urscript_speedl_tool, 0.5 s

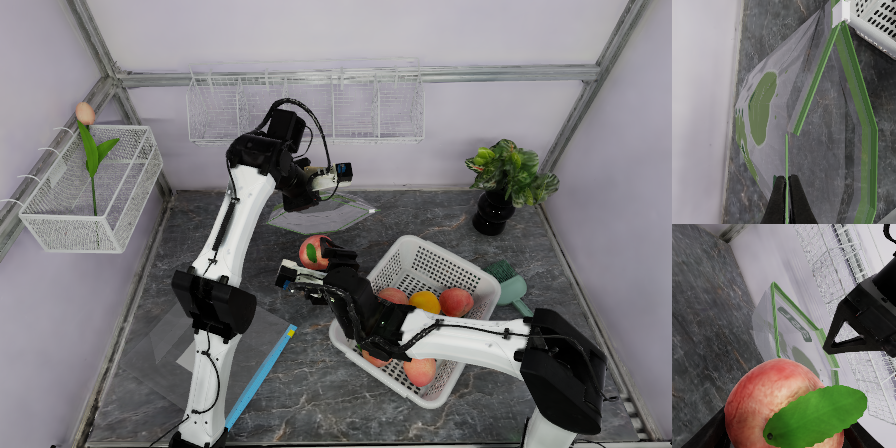R -36 648 456, -39 22 89, 38 -85 37, 70. L -49 616 592, 36 84 39, 13 37 -92, 1. Camera 872, 0 77 64, 100 0 0

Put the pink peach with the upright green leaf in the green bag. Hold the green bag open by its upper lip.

speedl(in_tool([0.001, 0.001, 0.000, 0.00, 0.01, 0.00]), a=5) # right
rq_move(96) # right
speedl(in_tool([-0.002, -0.001, 0.000, 0.00, 0.00, -0.01]), a=5) # left
rq_move(255) # left
